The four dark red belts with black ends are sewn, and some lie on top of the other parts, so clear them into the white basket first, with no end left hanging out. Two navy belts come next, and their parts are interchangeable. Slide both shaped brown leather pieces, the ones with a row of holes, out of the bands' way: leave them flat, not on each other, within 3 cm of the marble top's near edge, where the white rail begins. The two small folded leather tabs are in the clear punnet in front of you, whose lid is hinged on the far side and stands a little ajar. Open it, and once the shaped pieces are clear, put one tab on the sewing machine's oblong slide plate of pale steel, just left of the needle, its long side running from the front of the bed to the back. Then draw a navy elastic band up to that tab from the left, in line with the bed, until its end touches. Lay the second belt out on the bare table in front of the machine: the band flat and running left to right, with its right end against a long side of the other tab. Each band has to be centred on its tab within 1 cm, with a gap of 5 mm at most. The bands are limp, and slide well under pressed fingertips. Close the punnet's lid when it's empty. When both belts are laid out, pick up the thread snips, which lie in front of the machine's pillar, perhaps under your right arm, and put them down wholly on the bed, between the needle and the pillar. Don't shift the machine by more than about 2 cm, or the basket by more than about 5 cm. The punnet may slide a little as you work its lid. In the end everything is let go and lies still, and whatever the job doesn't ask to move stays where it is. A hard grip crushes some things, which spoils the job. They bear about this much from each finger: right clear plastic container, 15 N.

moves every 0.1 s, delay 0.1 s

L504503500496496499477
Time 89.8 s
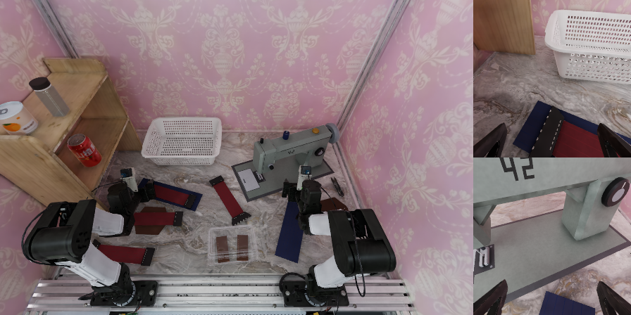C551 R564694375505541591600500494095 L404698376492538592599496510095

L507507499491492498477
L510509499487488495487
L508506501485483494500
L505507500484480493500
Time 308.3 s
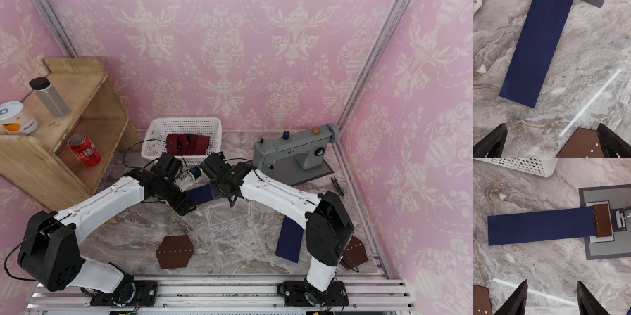C551 R490676357487586550596499526053 L456687349530592526566500425094

hold
hold
R502501493
R504502486
R506501481
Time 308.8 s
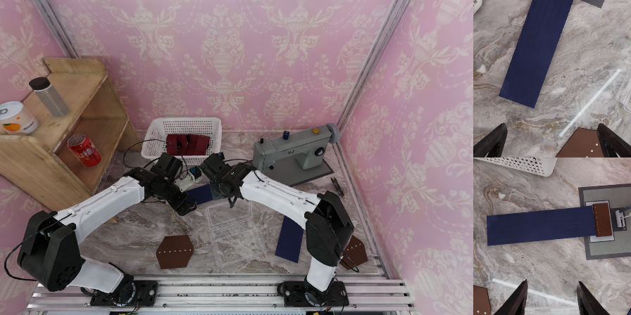C551 R491679355489587549596498527053 L456687349530592526566500425094

R506494479
R506487480502500503500
R506487481503501503500
R507489481502501503500
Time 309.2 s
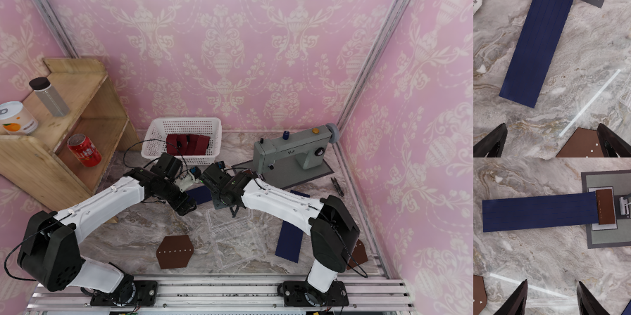C551 R492680348488587548596497528053 L456687349530592526566500425094

R509491480
R509491479
R509491478
R510494476
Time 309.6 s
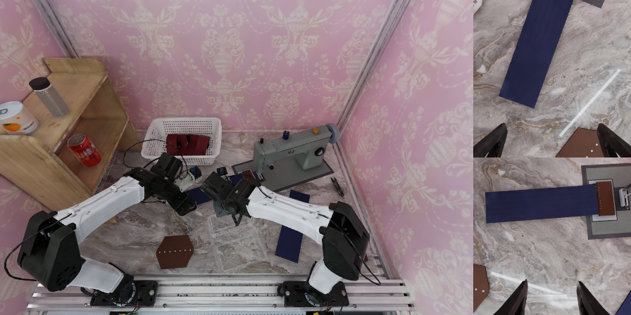C551 R494680342487586549596498528053 L456687349530592526566500425094

R511496475
R513501472
R515505469
R516510465
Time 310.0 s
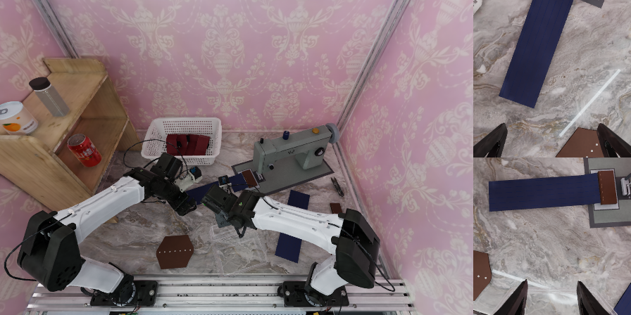C551 R496682332487586549596498529053 L456687349530592526566500425094

R515512465
R514515467501503502500
R512516472502503502500
R508509483502504503500
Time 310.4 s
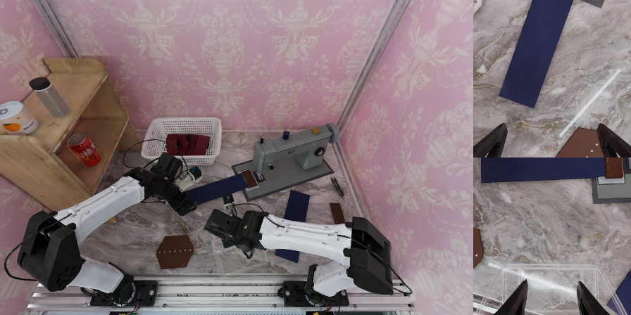C551 R500689320488587548595496530053 L456687349530592526566500425094

R505508489502504503500
R504506492502504504500
R504508490502502503500
R504507491501502503500
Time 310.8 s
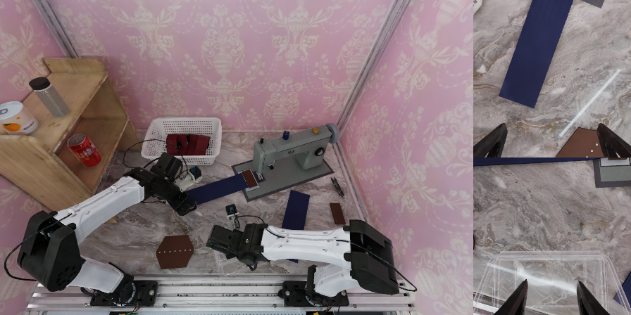C551 R502694315489587549596496528053 L456687349530592526566500425094

R502502495501502503500
R502501498501502503500
R502501498502501502500
R503502498
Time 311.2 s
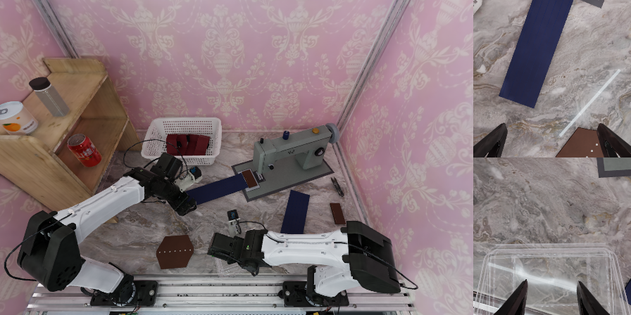C551 R502697314488586549596498527053 L456687349530592526566500425094

R503503497
R503505497
R504506496
R505505495
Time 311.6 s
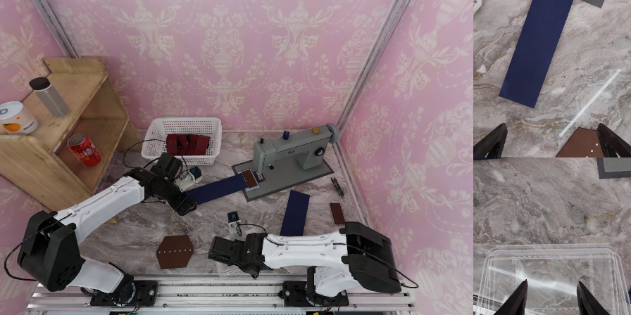C551 R502697314487584552596499527053 L456687349530592526566500425094

R506505495
R506505495497500499500
R506505495496500498500
R506505495496500498500
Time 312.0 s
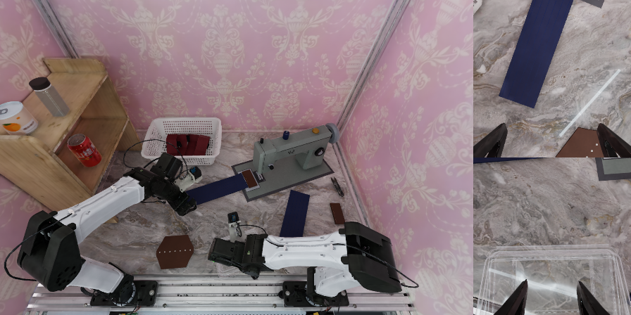C551 R502697314486583553596499526053 L456687349530592526566500425094

R506505495496500498500
R505504495496500499500
R504504495497500499500
R505504496497500499500
R504504496497500498500
R504503496497499498500
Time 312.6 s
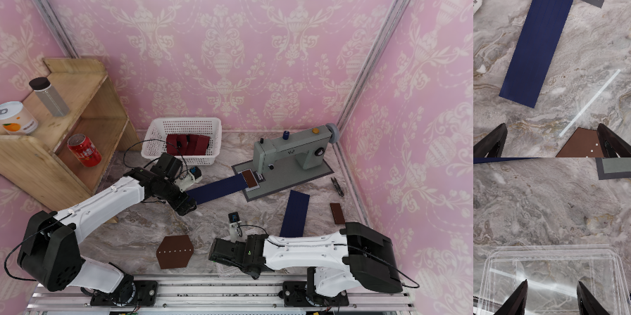C551 R502697314486584553597500526053 L456687349530592526566500425094

R503503497
R503502498
R502501499
R500498503
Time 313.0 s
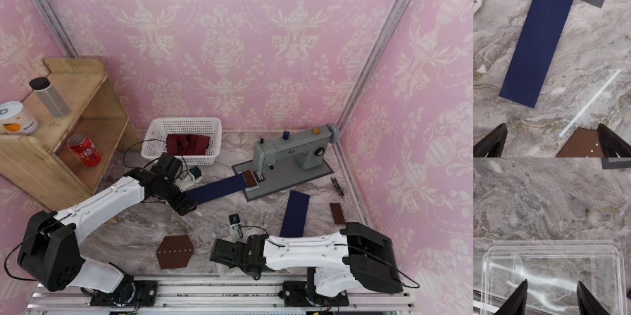C551 R503699311487587548596499527053 L456687349530592526566500425094

R496495505503500501500
R496495505503500501500
R499487495501500501500
R501478486499501500500
R504480475492502498500
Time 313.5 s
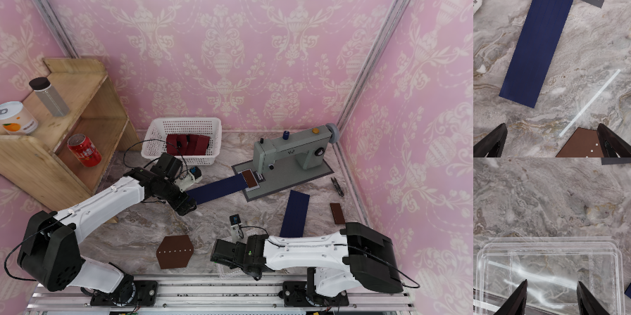C551 R505699310490588547596497527053 L456687349530592526566500425094

R504483468486504498500
R507491463480505497500
R510496460477506496500
R509503458477505496500
